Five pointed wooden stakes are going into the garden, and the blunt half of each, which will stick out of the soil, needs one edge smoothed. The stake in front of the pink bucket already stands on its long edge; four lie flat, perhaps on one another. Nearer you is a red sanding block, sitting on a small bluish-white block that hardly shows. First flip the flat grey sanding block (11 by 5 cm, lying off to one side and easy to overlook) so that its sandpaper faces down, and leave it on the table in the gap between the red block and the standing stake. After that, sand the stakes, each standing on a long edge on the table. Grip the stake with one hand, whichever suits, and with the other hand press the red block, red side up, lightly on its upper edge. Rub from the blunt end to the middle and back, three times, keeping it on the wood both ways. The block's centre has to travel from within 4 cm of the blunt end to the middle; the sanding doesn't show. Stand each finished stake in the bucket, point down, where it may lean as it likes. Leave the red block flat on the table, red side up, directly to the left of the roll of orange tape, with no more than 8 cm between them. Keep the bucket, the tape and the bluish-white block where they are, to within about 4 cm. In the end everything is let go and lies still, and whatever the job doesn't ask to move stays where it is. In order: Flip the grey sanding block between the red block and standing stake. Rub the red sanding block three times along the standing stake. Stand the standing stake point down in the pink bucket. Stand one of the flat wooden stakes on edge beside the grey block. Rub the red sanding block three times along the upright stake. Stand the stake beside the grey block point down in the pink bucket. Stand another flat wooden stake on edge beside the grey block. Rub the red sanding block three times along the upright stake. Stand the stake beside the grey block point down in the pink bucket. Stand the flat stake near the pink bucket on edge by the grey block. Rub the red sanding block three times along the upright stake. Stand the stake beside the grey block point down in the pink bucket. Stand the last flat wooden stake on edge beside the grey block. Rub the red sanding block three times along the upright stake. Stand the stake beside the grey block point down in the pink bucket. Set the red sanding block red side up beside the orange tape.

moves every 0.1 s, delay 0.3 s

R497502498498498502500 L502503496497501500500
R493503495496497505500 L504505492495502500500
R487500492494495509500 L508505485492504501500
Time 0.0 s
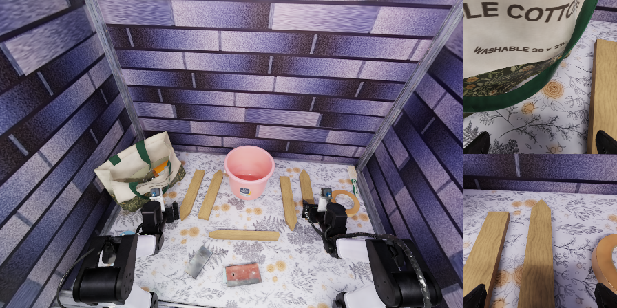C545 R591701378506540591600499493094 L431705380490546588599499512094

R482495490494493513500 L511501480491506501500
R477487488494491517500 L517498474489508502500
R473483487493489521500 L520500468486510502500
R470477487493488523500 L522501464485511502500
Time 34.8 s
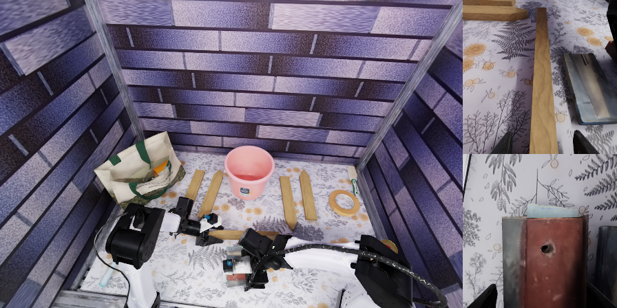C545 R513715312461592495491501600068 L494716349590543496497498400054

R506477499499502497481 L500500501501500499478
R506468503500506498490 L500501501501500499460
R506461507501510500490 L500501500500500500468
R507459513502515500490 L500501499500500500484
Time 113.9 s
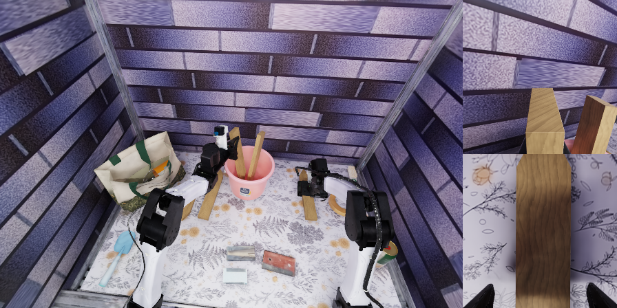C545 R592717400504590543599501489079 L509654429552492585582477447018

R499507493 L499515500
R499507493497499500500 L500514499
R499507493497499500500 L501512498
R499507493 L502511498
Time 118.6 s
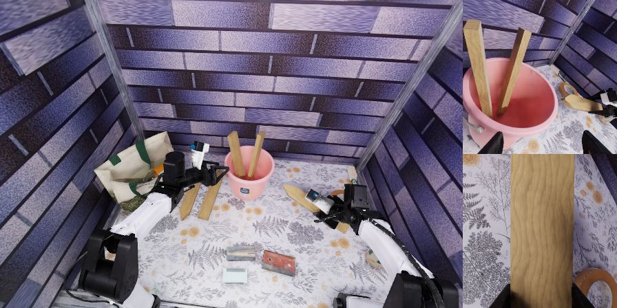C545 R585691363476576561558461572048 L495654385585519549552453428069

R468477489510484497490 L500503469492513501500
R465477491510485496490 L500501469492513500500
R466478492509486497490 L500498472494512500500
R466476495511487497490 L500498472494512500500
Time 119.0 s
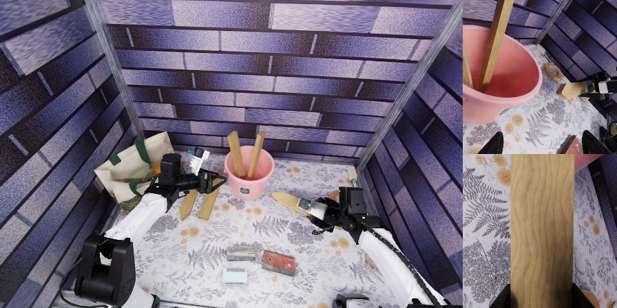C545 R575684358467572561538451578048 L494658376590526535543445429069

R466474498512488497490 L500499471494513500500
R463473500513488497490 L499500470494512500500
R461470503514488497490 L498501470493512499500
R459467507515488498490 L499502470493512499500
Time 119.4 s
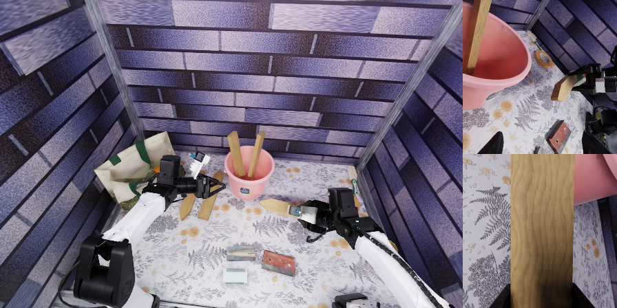C545 R564683354461572557523447582048 L494660370593528524537440429069

R456466509516487499490 L499501470493513499500
R468470511513492500490 L500499476495510499500
R468471510513492501490 L499501477494510499500
R465470509513491501490 L499505478492509499500
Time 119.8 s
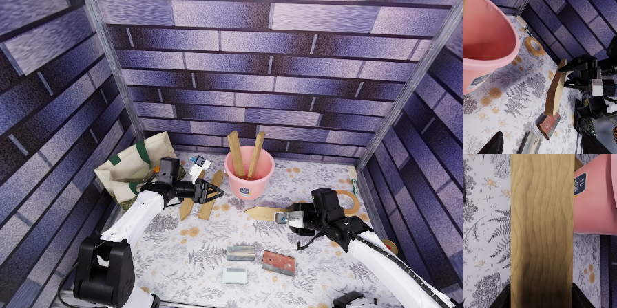C545 R551681351455572554506443582048 L493661363594530513530436430069

R460469507513489501490 L499505479492509498500
R468470508512491502490 L499504481492508498500
R474471508511494503490 L499503484493507498496
R477472508510495504490 L500501486494506498500
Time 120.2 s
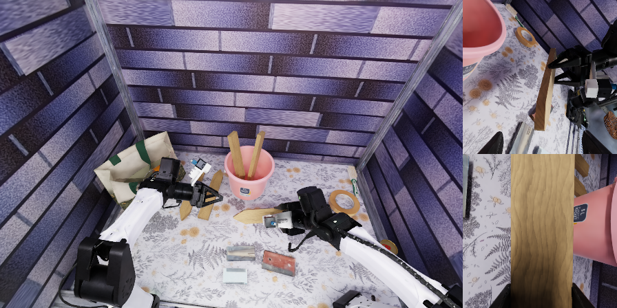C545 R540680351452571551493439579048 L493661358595531505526434429069

R476473507509495504490 L500501488494505498500
R478473507509495504490 L500500489494505498500
R480473508509496505490 L500500490494504497500
R483474508509497505490 L500499491495504497500
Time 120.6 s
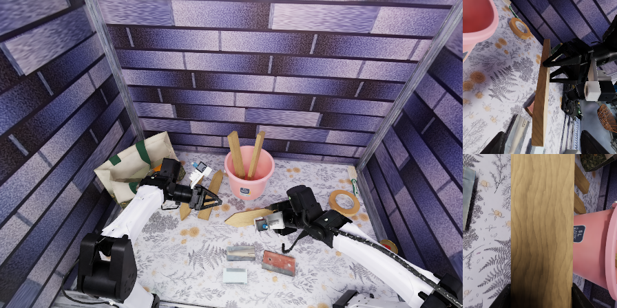C545 R533679351450571549485437576048 L492663355595532500523432430067

R484474508508497505490 L500499492495503497500
R484474507508497505490 L501499494495503497500
R483473507508497506490 L501498495495503497500
R484474506507498506490 L501497496495502497500
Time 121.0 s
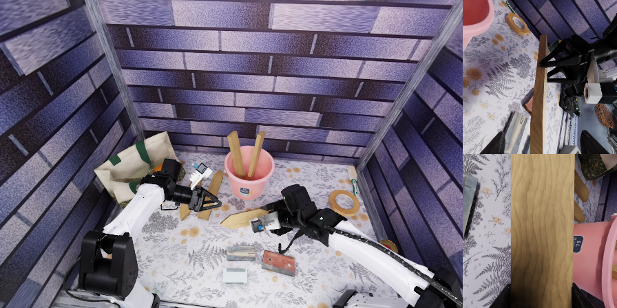C545 R530679350448571548481436575048 L492663354595532497521431430066

R486474507507499506490 L501497495496502497500
R488474508507499506490 L500498495496501498500
R490475508507500506490 L500499497497501498500
R491476508507500506490
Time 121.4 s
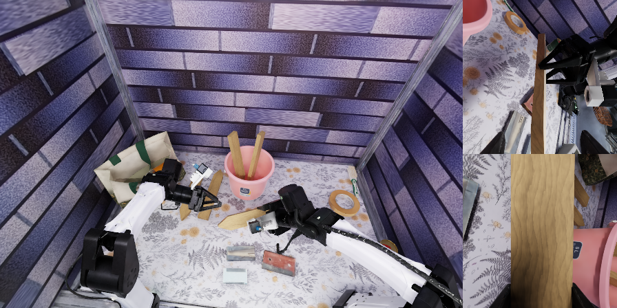C545 R527678350447571547479436574048 L492663354595532495520431431066

R491476508507500506490
R491476508506500506490
R492478507506500505490
R495484504504500504490
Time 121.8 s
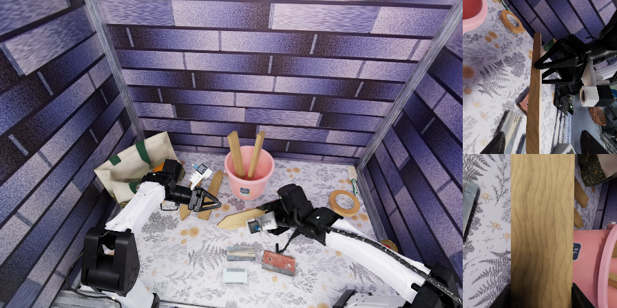C545 R527678350447571547479435573048 L492663353595530493518428433066

R498493501
R500498500
R501498499
hold
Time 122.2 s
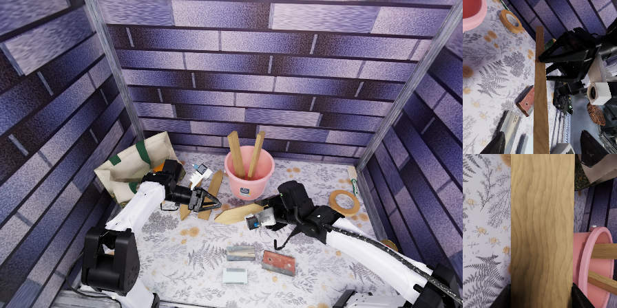C545 R525672353444566550481431569048 L492663352595530493517428433066

hold
hold
hold
hold
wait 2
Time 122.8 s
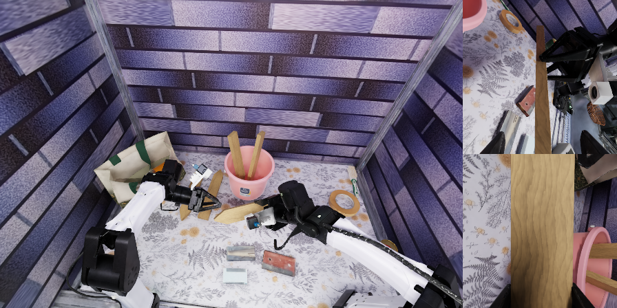C545 R525672353444565551481430569048 L492663352595530493517428433066

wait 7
L502501501
L504502503501499501500
L509505501502498500494
L514508498502498501494
L519513492502499501490
L521511491503499501492
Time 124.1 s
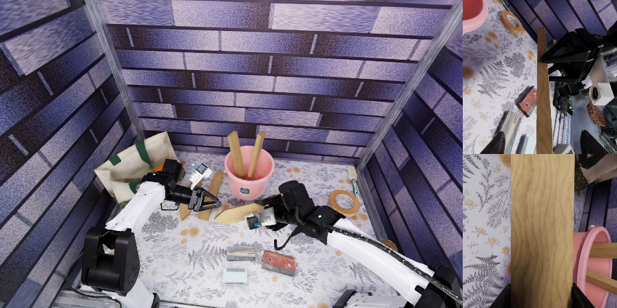C545 R525672352444565551482430569048 L492663353595529494518428433065

L515507494503498501500
L512507495503498501500
L510506496503498501500
L511508493503499501500
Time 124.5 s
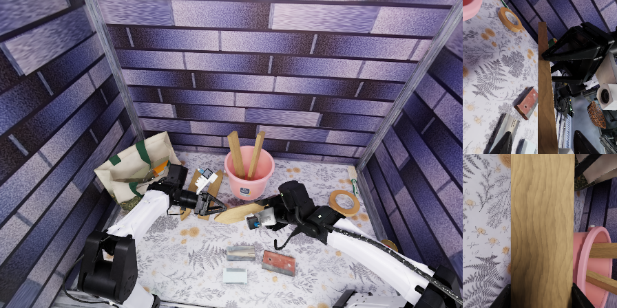C545 R525672352444565551482430569048 L497667350595529493517427434054

L509506494503499501500
L507505495503499501500
L506504495503499502500
L506505493
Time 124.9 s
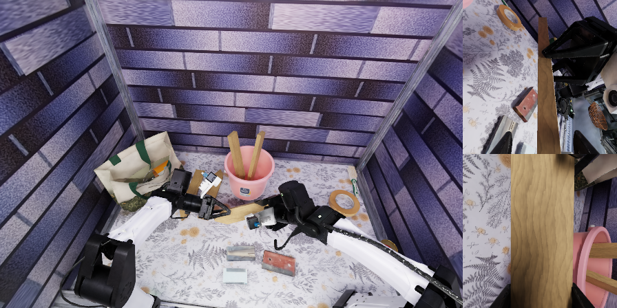C545 R525672352444565551482430569048 L500669349596529493518427434054

L505505494
L504504494502500501500
L503504495
L502504495
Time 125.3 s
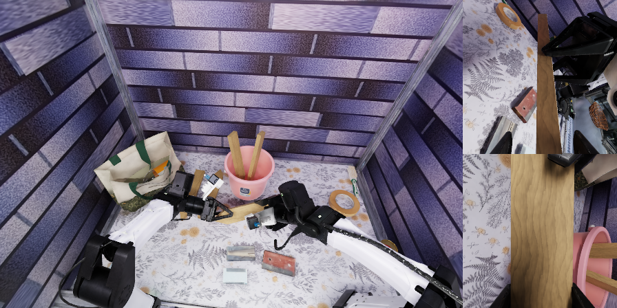C545 R525672352444565551482430569048 L502671347595529493518427434054

L502504494
L502502495
L502501496
L501501496
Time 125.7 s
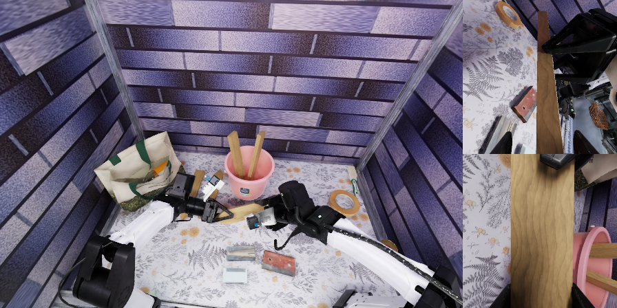C545 R525672352444565551482430569048 L502671347595529493518427434054

L501501496
L501501497
hold
L500501500500500501475
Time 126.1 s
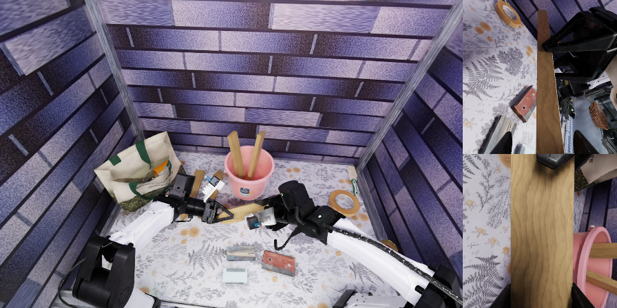C545 R525672352444565551482430569048 L502672346595529493518427434054

L499501500500500501475
L499500500499500501460
L499500500499500501471
L499500501500500501484
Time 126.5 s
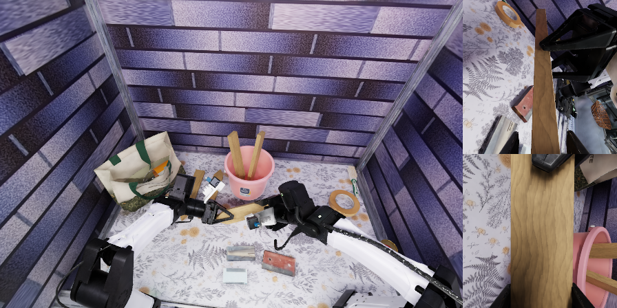C545 R525672352444565551482430569048 L503672346595530494518428433036

L499500501500500501484
L499500501500500501484
hold
hold
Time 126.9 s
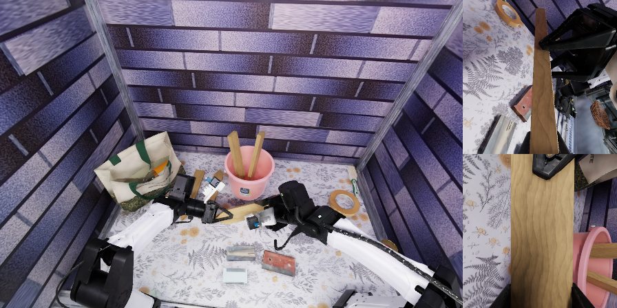C545 R525672352444566550482431570048 L503672345595530493518428433018

hold
hold
hold
hold
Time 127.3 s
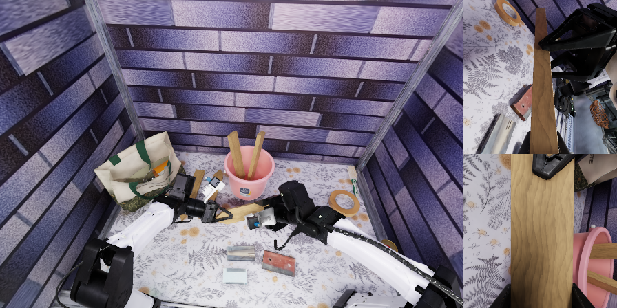C545 R525672352443565550482431570048 L503671345595530493518428434018

hold
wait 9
R500502499500500499507
R501502499
R504501496499500499518
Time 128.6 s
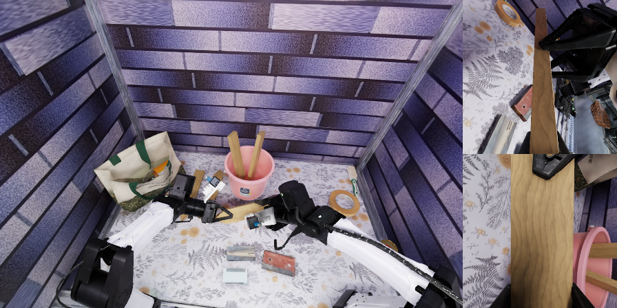C545 R525672352443565551482430570048 L503671346595530493518428433018

R506500493498500499518
R512497487495501499522 L500500499
R517497482492503499511 L501496498500501498490
R522500476489505500506 L499498497503501498490
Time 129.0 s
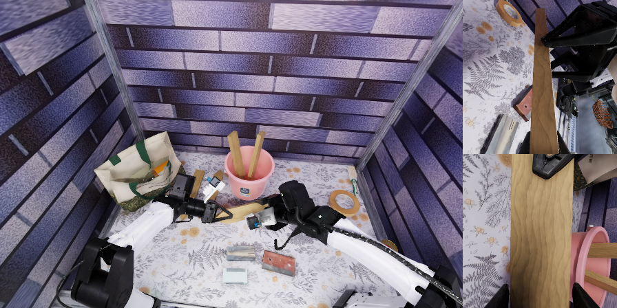C545 R525671352444565551481430568059 L502672346595532494520429432018

R525502474486508500500 L497501497505502499490
R525512472481512501500 L493508498511503500490
R524524470477515501500 L489512498517503501490
R522537470473517501500 L483521499521503503490
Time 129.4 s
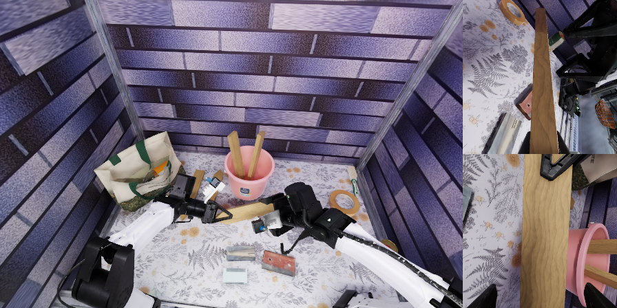C545 R529669348445566550480431570075 L502674346594533494521430432018

R520545470471518500500 L479526500526503505490
R518548472470519500500 L477526501530503506490
R516547473470519500500 L475527502532504506490
R515547473471519501507 L475527502534504506490
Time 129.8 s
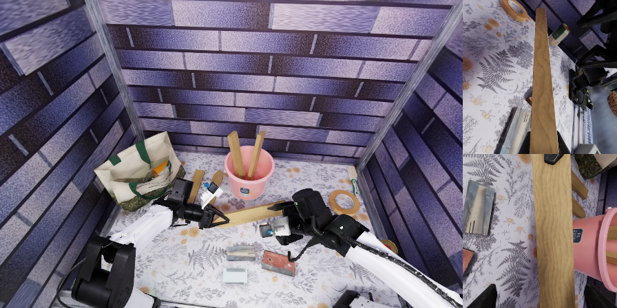C545 R535672340449573546489442581075 L499680345593536496520439423018

R513546473471518502507 L475525503535504506490
R512547474471518502509 L476526503534504506490
R511546475471518502506 L477525504533504506490
R509546477473516502508 L480524505529503505490
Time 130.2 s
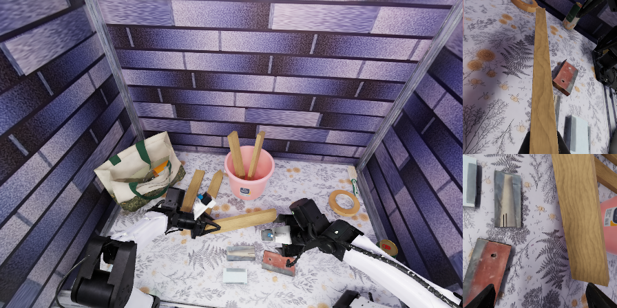C545 R540686333456583535502462592080 L491692345591542503521461410018

R508545478475515502506 L483524504524502504490
R506538482480513502500 L487522503517502502490
R503532485484510502500 L490520502512501501490
R502523489488508502500 L494513502507500500490
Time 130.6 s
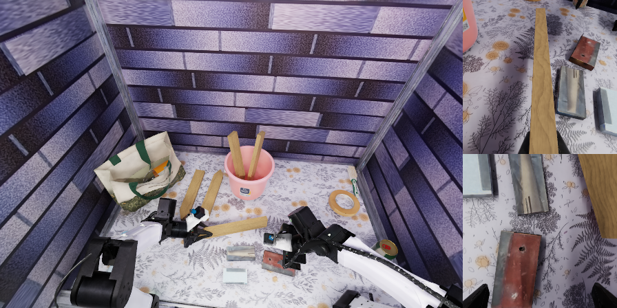C545 R544699328461589522516483597090 L483702345588545513520488403018

R501518490490506501500 L497508500503500499490
R500511492491505501500 L499503501
R500508492492504501500
R500506491492504501500
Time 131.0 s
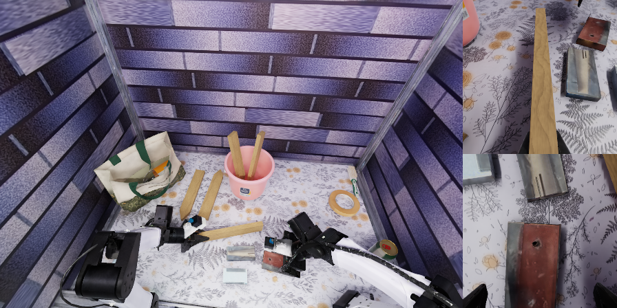C545 R546708325462591515522493597092 L480709345588545516520498402018

R500506491493504502500
R500506491493504501500
R500506491493504501500 L500499498
R500505494494503501500 L501500499
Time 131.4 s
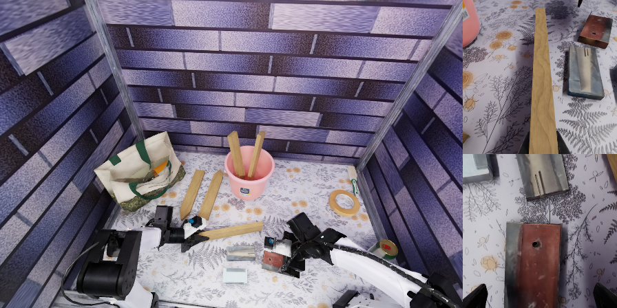C545 R546709325462592514523494597092 L480710345588545517519499402018

R499505496496502501500 L501500500500500499490
R499508498 L501503501
R498511500500501501500 L501507502501500499490
R498514501 L501511501
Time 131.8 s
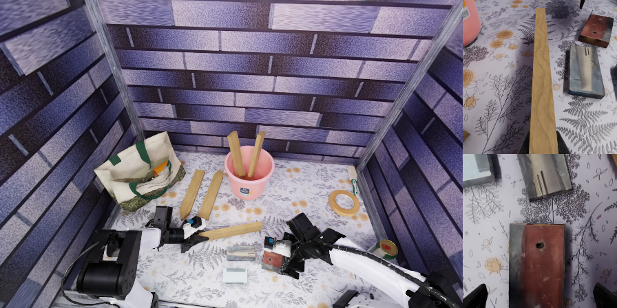C545 R546710324461592512525498597092 L480710345587545517520500402018

R498515502 L501511501
R498511503 L501508501
R498509502 L501505502
R498508501 L501505501
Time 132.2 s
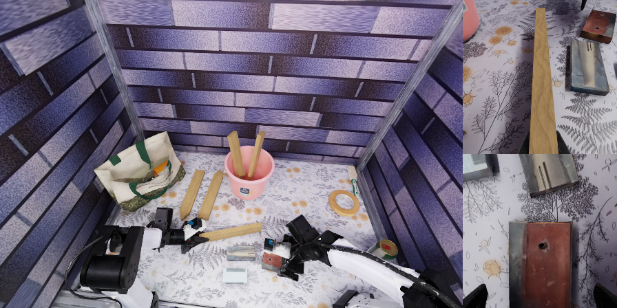C545 R546714323462592511527500596092 L480713345587545517520500402018

R499509500500499501500 L501506500499500499490
R499508500 L500507499
R500506499499499500500 L500507497497499500490
R501505498 L500508496496499501490
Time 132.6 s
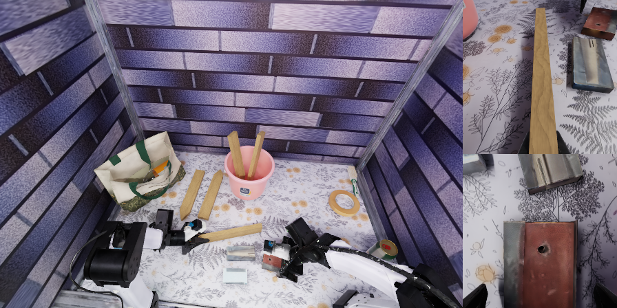C545 R546717323461591511527499596092 L480715346588544518519501402018

R501504498 L500507496496499501490
R501503498 L500506496496499501490
L500506496496499501490
L500506496496499501490
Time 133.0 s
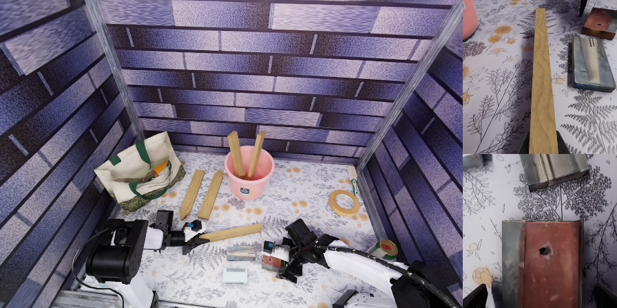C545 R546719323461592510527500596092 L480716346589543518519502402018

L500506496496499502490
L500506496496499502490
L499506496496499502490
L499506497496499502490
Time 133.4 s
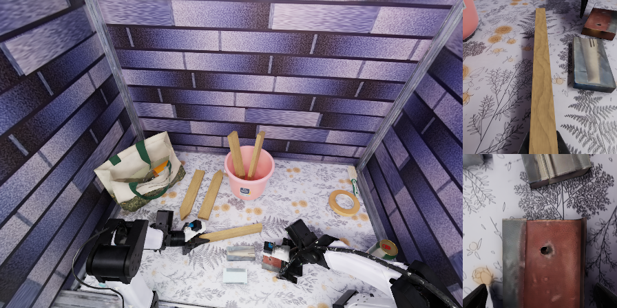C545 R546719323461591510527500596092 L480716346589542518519501402018

L499506497496499502490
L499505498497499502490
L498505498497499501490
L498505498497499501490
L499505498
L499505498
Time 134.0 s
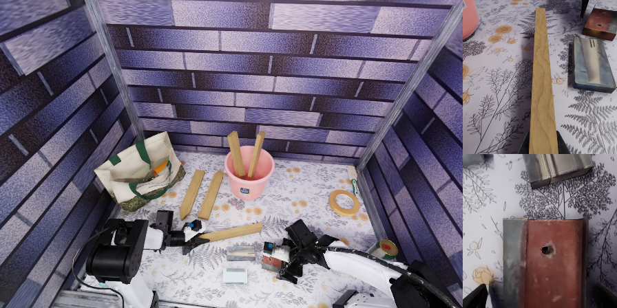C545 R546719322461592510526501596092 L480716346589542518520501402018

L499505498
R500500500499500499500 L499505498
R501500500499500499460 L499505498
R501500499499500499460 L499505498
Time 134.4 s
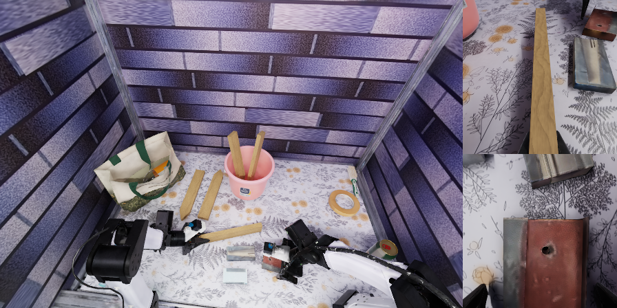C545 R546720322461592510526500597092 L480716346589542518520500402018

R502495498499501499469 L499505498
R503492496498501498481 L499505498
R504484495497501498481 L499505498
R503476496497502498481 L499505498
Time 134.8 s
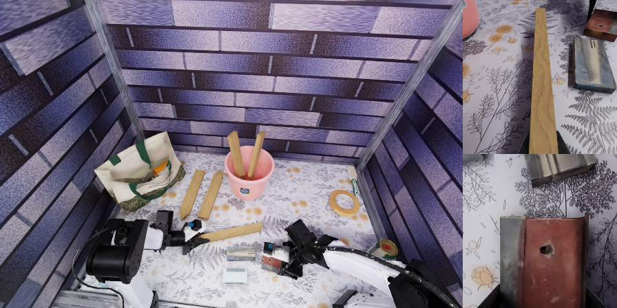C545 R546720322461592510526501597062 L480716346589542518520500402018

R499465502498504499490 L499505498
R496457507500507499490 L499505498
R490453514501511499490 L499505498
R486452519501514499490 L499505498
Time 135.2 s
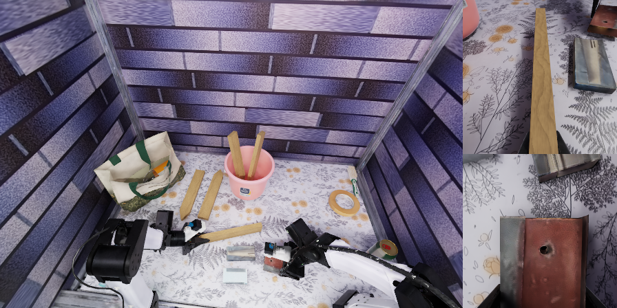C545 R547717321463593507526503596062 L480716346589542518520500402018

R481460523501516499490 L499505498
R478469527501517499490 L499505498
R479479526500517498490 L499505498
R476483529501517499490 L499505498
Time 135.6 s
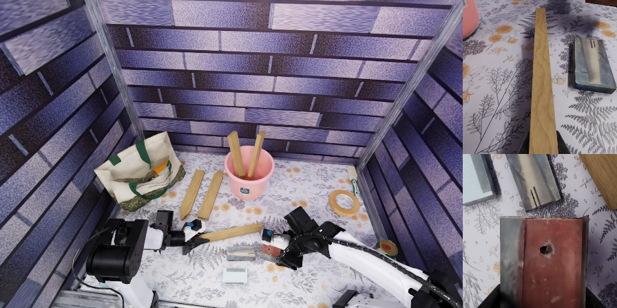C545 R543702326462592512534502594062 L480716346589542518520500402018

R473484532502517500490 L499505498
R471485533503517500490 L499505498
R468490536504516501490 L499505498
R465493537505516502490 L499505498
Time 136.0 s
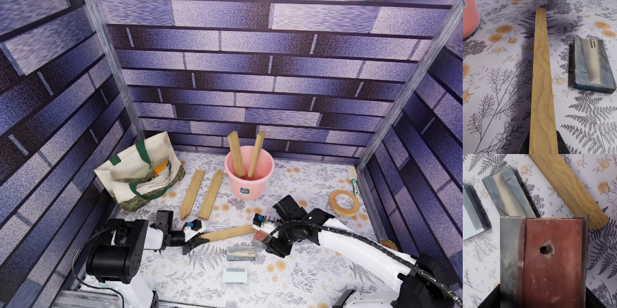C545 R535697334465592515546503589062 L480716346589542518520500402018

R470494534505513502490 L499505498
R472496531505512502490 L499505498
R475497528505510502490 L499505498
R477497524506508502490 L499505498
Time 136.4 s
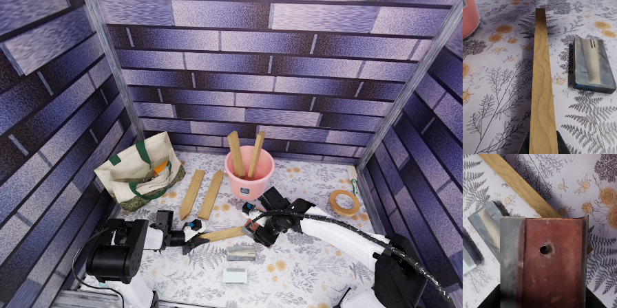C545 R527697343468593519557503582062 L480716346589542518520500402018

R481500519505506502490 L499505498
R485501515505505502490 L499505498
R487500514505504503490 L499505498
R489500512506503502490 L499505498
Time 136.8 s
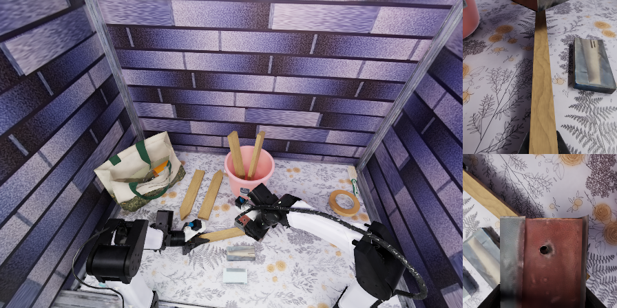C545 R521700349470593521563503578062 L480716346589542518520500402018

R491500510505502502490 L499505498
R493503507504502501490 L499505498
R495504505503501500490 L499505498
R498506503 L499505498
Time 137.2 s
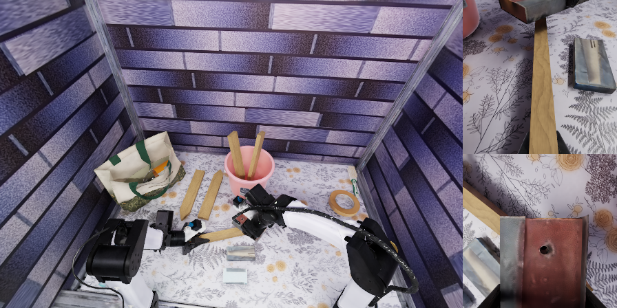C545 R519702351469592523564502577062 L480716346589542518520500402018

R499506502 L499505498
R498504502 L499505498
R497501503503502500490 L499505498
R496498505503502500490 L499505498
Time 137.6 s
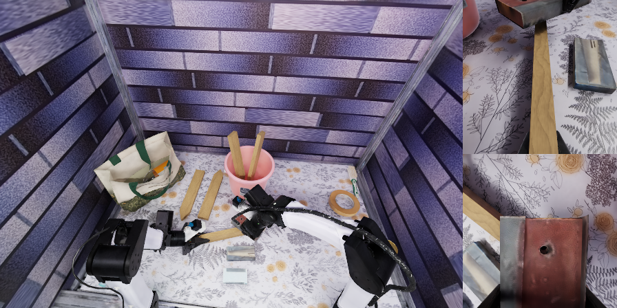C545 R518703351469592523564502577062 L480716346589542518520500402018

R496498504503501500490 L499505498
R496498504503501500490 L499505498
R496498504503501500490 L499505498
R497498504 L499505498
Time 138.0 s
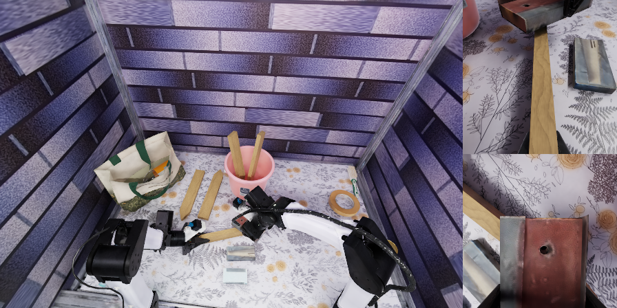C545 R519704351469592523564502577062 L480716346589542518520500402018

R498498504 L499505498
R499498503 L499505498
R499498502 L499505498
R499498501 L499505498
R499498501 L499505498
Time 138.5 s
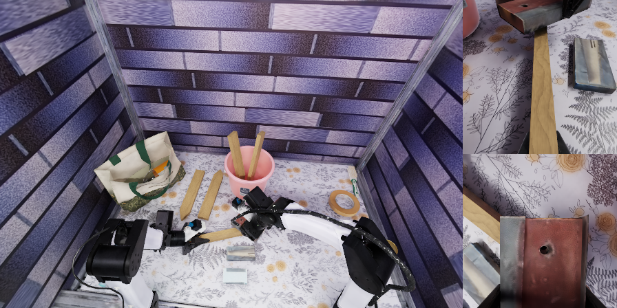C545 R518704351470592524564501577062 L480716346589542518520500402018

R499499501 L499505498
R499498501 L499505498
L499505498
R499498501 L499505498
L499505498
L499505498
L499505498
L499505498
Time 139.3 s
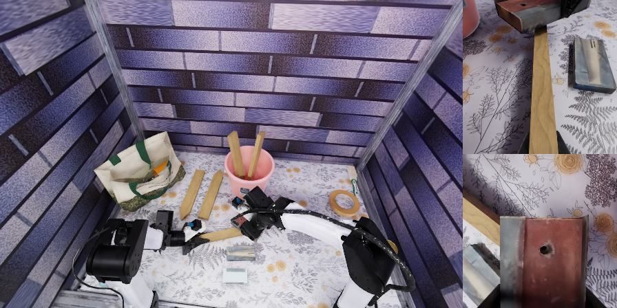C545 R518704352470592525565500576062 L480716346589542518520500402018

L499505498
R513508503500498499490 L499505498
R526514507501497498490 L499505498
R530517507502496498490 L499505498
R538513506500498499490 L499505498
R537503506500499501490 L499505498
